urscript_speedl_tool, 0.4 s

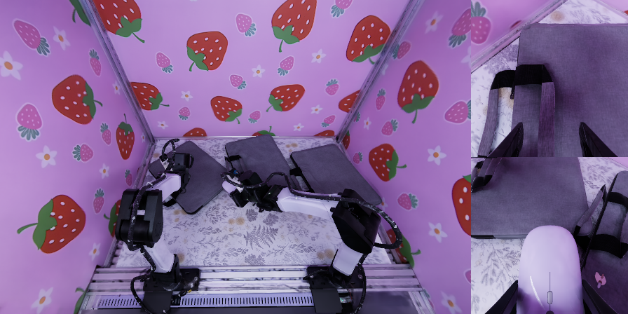R -5 757 436, -52 68 52, 71 0 71, 58. L -301 785 534, -46 71 53, 74 -2 68, 56. Camera 879, -1 77 64, 100 1 0

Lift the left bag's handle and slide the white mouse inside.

speedl(in_tool([0.001, 0.000, -0.001, -0.01, 0.01, 0.00]), a=5) # right
rq_move(114) # right
speedl(in_tool([0.001, 0.001, -0.001, 0.00, 0.01, 0.01]), a=5) # left
rq_move(99) # left
